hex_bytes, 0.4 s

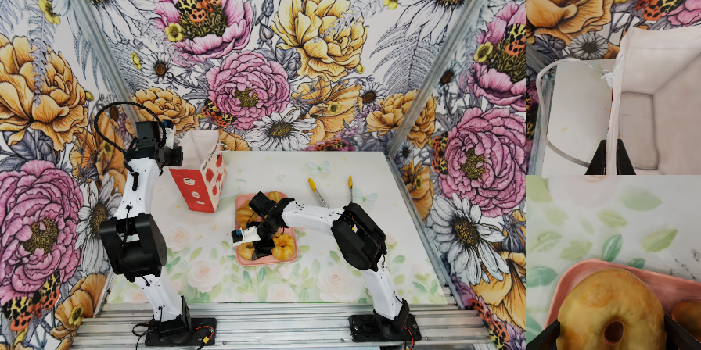R -38 862 389, -50 84 -19, -33 2 94, 79. L -303 639 634, 6 69 73, 100 -1 -7, 10. Camera 888, 0 76 65, 100 -1 0

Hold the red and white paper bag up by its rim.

80080080080080080032F8008007F88017F1800FFF
